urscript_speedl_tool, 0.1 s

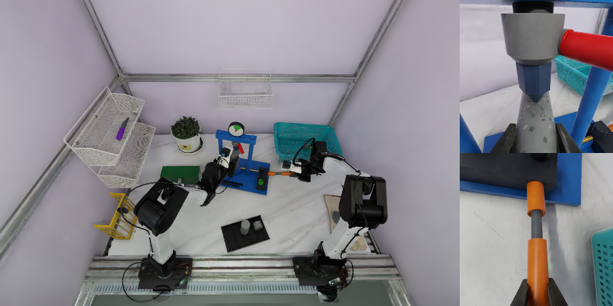R 314 792 513, -41 86 31, 16 -27 95, 18. L 17 698 547, 50 8 86, 86 0 -50, 36. Camera 869, 0 77 63, 100 0 0

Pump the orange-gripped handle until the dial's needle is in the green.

speedl(in_tool([-0.012, -0.011, 0.023, 0.04, 0.01, 0.02]), a=5) # right
rq_move(245) # right
speedl(in_tool([0.000, 0.000, 0.000, 0.00, 0.00, 0.00]), a=5) # left
rq_move(184) # left
